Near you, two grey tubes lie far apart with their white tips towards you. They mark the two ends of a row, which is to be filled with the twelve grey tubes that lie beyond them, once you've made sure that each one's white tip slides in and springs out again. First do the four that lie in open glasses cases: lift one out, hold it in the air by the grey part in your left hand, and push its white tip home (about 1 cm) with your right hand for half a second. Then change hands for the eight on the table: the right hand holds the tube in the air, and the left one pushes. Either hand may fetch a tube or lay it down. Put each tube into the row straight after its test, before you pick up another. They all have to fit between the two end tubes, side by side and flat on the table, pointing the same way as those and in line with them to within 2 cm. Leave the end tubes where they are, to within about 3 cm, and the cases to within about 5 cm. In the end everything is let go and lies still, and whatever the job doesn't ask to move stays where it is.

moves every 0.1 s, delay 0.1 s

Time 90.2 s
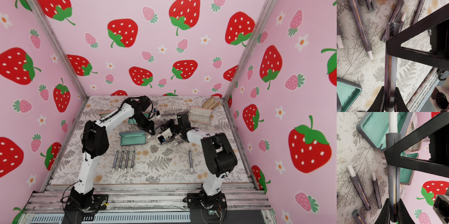C550 R495698383425550543462414535013 L485699371549585480564449442015

hold
L499501502
L499501502
hold
R499500500500500501523
R499499500500500501523
R500499500500500501518
L502499499
L503499499
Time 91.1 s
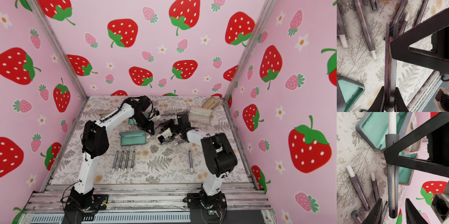C550 R495697383425550543463414535034 L484699371547586482565452442015

L503499499
L502499499
L502499499
L502499499
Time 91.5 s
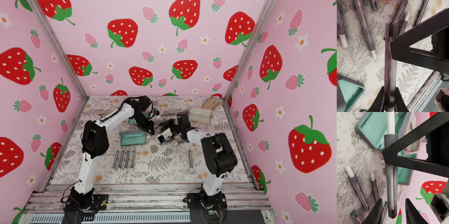C550 R495697383425549543463414535034 L484699371547586482565452441015

L503499499
L502499499
hold
hold
hold
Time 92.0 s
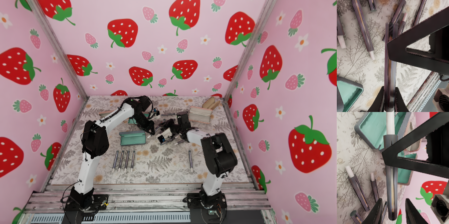C550 R495697383425549543463414535034 L484699371548586481565451442015

hold
R511494493
R523487486
R523487486
R516491487498504504500 L501501502499493501490
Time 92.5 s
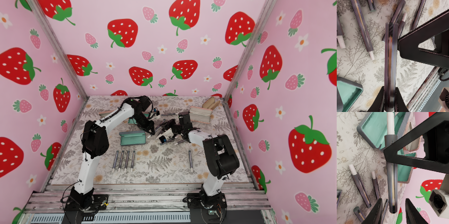C550 R498695382425549544464413535034 L485699371548585481564450442015

R506501487494507508500 L503501504498485503490
R504508485490511512500 L504501506497479505490
R503501489490513515500 L504499508498476506490
R503492494493515517500 L505499509499474507490
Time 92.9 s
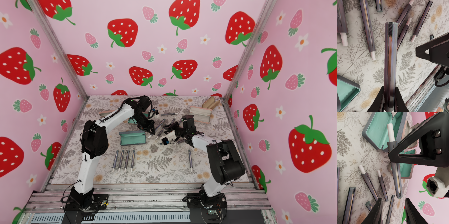C550 R502697376424546546475414545034 L486700372549586485574450455015

R502488497494517518500 L504500509499473508490
R501489497494517518500 L502501510499472508490
R501490498494518518500 L501501511499472509490
R503490499494518518500 L500502512498471509490
